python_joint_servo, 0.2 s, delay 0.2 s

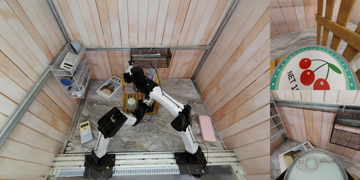R joints 45 128 134 -24 23 6, 499 94 340, 90 33 -28, 35 -94 1, 73. L joints -46 118 57 44 -19 -5, 407 -52 88, 85 -44 -28, -47 -89 -1, 82. Camera -114 67 890, 63 -1 -78, -2 -100 -1
right.servo_j([0.793, 2.227, 2.341, -0.421, 0.398, 0.105])
right.gripper.move(0.073)
left.servo_j([-0.811, 2.062, 0.994, 0.759, -0.327, -0.092])
left.gripper.move(0.082)

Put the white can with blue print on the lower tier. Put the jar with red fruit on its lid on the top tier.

right.servo_j([0.854, 1.880, 1.999, -0.438, 0.471, 0.126])
right.gripper.move(0.045)
left.servo_j([-0.827, 1.777, 0.964, 0.501, -0.351, -0.096])
left.gripper.move(0.044)
